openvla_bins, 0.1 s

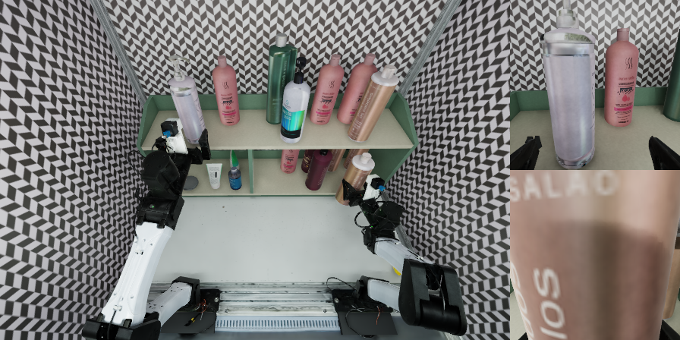R 380 40 804, -22 -80 56, 97 -16 15, 73. L -192 -109 614, 8 -85 53, 100 5 -7, 94. Camera 899, -1 -63 -78

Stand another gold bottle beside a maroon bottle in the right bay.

133 129 129 129 128 128 89 128 128 128 128 128 128 255
